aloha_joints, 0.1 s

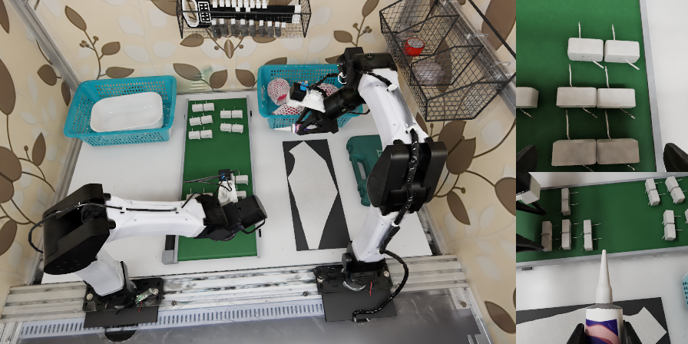R joints 1 102 102 -84 -42 -80, 338 -185 245, 6 67 -74, 99 -10 -1, 25. L joints -72 97 56 -32 -38 -68, 208 9 77, 66 -6 -75, 1 -100 8, 94. Camera -161 -40 851, 52 -3 -85, -7 -100 0
[-1.264, 1.687, 0.983, -0.554, -0.665, -1.178, 0.99, 0.023, 1.776, 1.780, -1.462, -0.726, -1.395, 0.27]

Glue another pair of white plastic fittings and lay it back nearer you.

[-1.137, 1.538, 0.958, -0.467, -0.617, -1.029, 1.00, 0.023, 1.776, 1.780, -1.462, -0.726, -1.395, 0.00]
